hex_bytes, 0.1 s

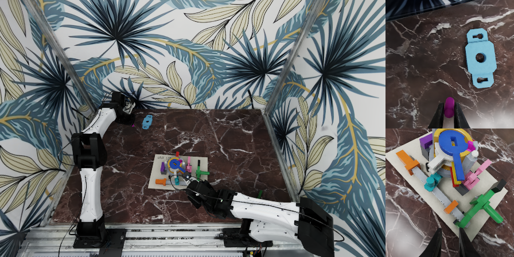R 17 796 294, -34 73 59, 73 -20 66, 22. L -351 820 693, 10 89 44, 98 0 -22, 12. Camera 890, 1 79 62, 100 -1 0

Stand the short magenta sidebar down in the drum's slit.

804800803800800800C1181189C7DC7E1810844FFF
